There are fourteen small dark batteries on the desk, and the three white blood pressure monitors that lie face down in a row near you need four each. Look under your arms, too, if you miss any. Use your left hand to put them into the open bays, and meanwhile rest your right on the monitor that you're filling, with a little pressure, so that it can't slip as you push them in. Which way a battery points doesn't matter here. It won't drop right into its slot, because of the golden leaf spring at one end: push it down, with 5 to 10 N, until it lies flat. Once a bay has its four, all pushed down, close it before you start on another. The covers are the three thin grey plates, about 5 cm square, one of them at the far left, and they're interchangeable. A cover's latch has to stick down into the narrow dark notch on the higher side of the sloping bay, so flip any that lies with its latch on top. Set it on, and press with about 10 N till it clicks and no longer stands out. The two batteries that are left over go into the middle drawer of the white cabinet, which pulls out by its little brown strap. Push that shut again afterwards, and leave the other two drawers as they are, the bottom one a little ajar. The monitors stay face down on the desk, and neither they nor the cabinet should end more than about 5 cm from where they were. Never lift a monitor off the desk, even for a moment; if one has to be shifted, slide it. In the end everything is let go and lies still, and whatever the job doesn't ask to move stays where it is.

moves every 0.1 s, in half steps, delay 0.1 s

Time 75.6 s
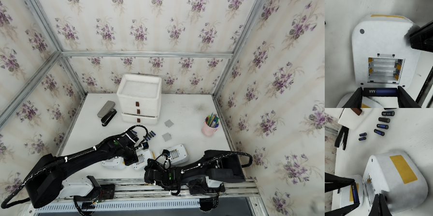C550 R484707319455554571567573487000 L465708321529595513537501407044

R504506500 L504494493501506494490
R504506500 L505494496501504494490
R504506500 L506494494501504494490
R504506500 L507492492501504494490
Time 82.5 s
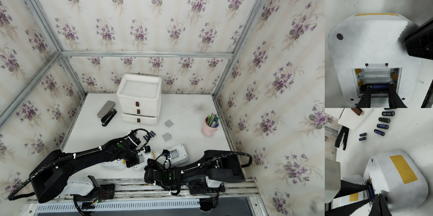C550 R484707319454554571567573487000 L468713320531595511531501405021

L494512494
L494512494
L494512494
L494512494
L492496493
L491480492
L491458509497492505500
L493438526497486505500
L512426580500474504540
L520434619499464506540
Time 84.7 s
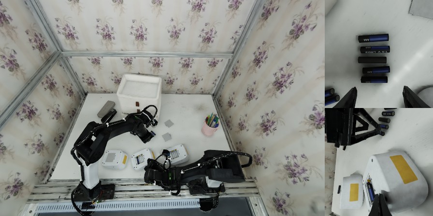C550 R484707319454554571567573487000 L478713358517597515564501423060

L490506506
L491506504
L492506502
L495506502
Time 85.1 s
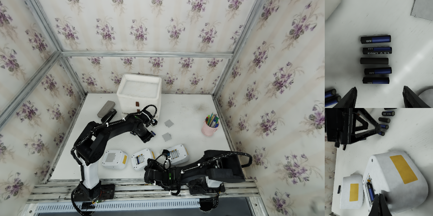C550 R484707319454554571567573487000 L478713358517597516565501424060

L496504500
hold
hold
hold
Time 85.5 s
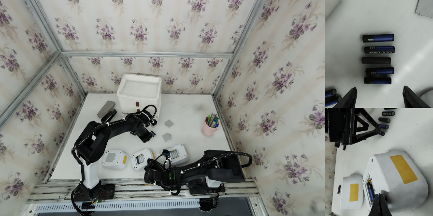C550 R484707319454554571567573487000 L477714359516597516565501424060

hold
L501510503500502500500
L501520507501504498500
L500528509
L498528508
L502524505501506498500
L503518502501506498500
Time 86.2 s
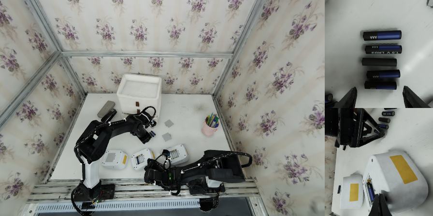C550 R484707319454554571567573487000 L476719359516598515566501425060

L505512503501506498500
L506506501501506498500
L506500501501506498500
L506500501
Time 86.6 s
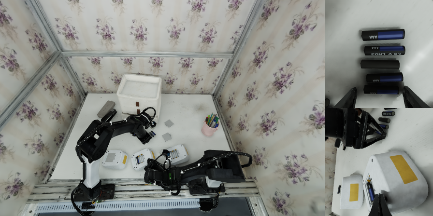C550 R484707319454554571567573487000 L476720359515598515566501424060

L504500500
L504500500
L504500500
L504500500
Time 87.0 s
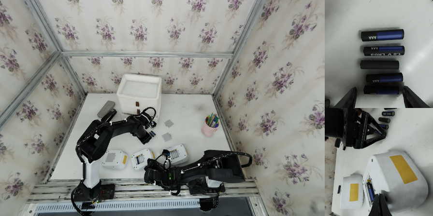C550 R484707319454554571567573487000 L476720359516598515565501424060

L504500500
hold
hold
L502500501501500498476
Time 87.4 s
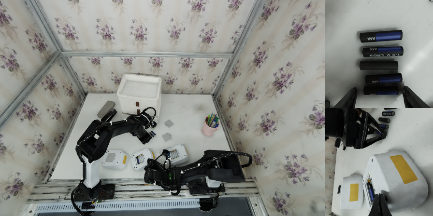C550 R484707319454554571567573487000 L476720359516598515564501423060

L502500501501500498476
L501500498500500500487
L499500497500500500493
L499500497500500500493
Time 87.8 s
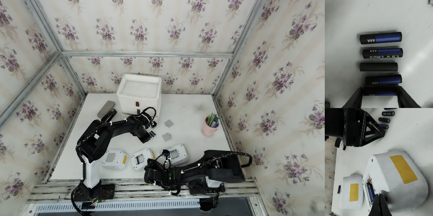C550 R484707319454554571567573487000 L477720360517597515564501423044

L499500497500500500493
L494474490496500503490
L488446480493500505490
L488402461496508500490
L492360449501514494490
L491366417512526486490
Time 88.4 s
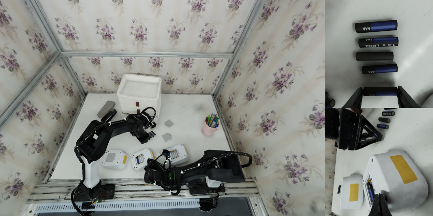C550 R484707319454554571567573487000 L475716356515598511563499422044

L487398387517536482490
L475458353511542485490
L473494347509544489490
L486508378510540487490
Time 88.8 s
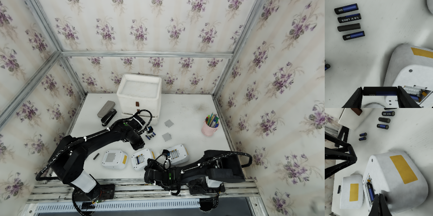C550 R484707319454554571567573487000 L471703341523596514552500415044

L496510404513536485490
L510514449511524488490
L515520477509514491490
L518508501507508492490
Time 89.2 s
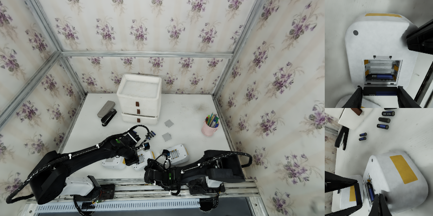C550 R484707319454554571567573487000 L467709320528596509534499406044

L514500508507504492490
L512492507506502494490
L511492504505502496490
L508492502
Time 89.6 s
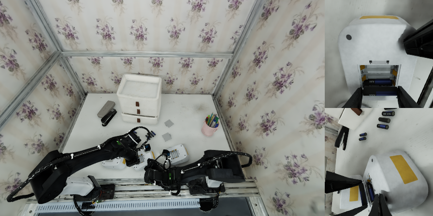C550 R484707319454554571567573487000 L468710320529595510532500405044

L507492504
L509498505
L512502507505500496490
L510508506
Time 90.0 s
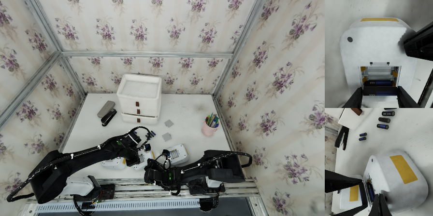C550 R484707319454554571567573487000 L468710320530595510532500405044

L506516501500500500490
L501514498
L500508500
hold
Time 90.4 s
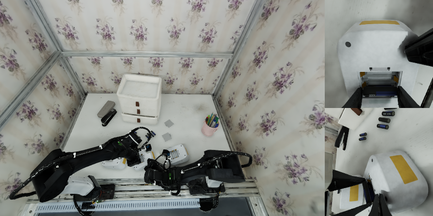C550 R484707319454554571567573487000 L470711321531594511531501405044

hold
hold
L500502500500498500514
L500502500500498500506
hold
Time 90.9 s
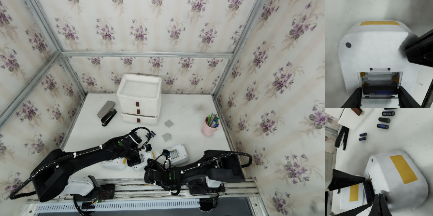C550 R484707319454554571567573487000 L470711321531594511531501405050

hold
hold
hold
hold
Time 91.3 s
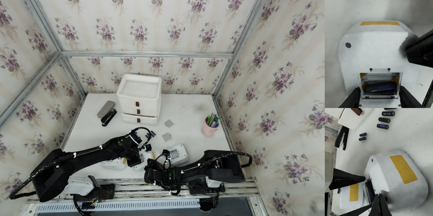C550 R484707319454554571567573487000 L470712321531594511532501405050

L490480497
L482458495
L485458494
L492462498
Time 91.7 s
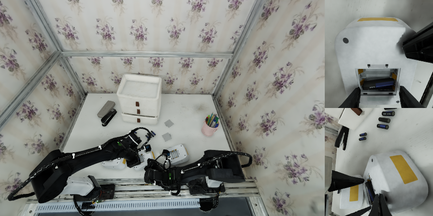C550 R484707319454554571567573487000 L468710320530595510532500405050

L501476507504502497469
L506486510504502497469
L507496513504502497484
L508508514503502499500
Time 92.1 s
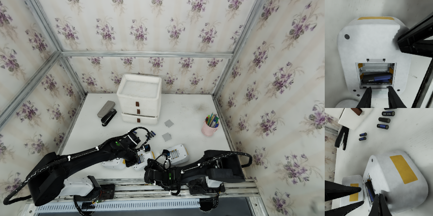C550 R484707319454554571567573487000 L468709319530595510532500405020

L508506511
L506502510
L502496508
L503496506
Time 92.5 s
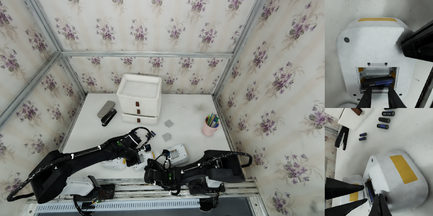C550 R484707319454554571567573487000 L469710320530595510532500405020

L502496505
L502496505
L503502506
L507506508
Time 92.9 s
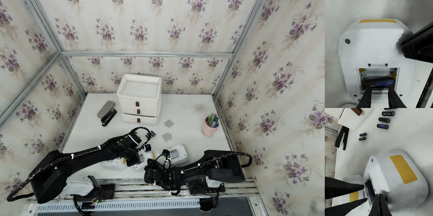C550 R484707319454554571567573487000 L469710320531595510531500405020

L506512506
L503516502
L499520497499500502500
L497526494498500503500
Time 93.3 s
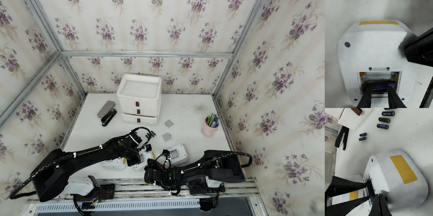C550 R484707319454554571567573487000 L470711321531595511531501405020

L494524494
L494522494
L491516495
L492516493495498504500
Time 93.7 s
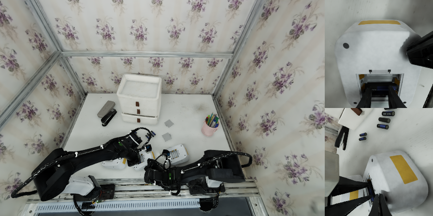C550 R484707319454554571567573487000 L470713321531594511531501405020

L492516493495498504500
L492516493495500504500
L492516493
L493516492
L495516493
L490500490495500504500
L485484489494500506500
L485456498496494507500
L484428512496490507500
L507420573499474506540
L524430621501460507540
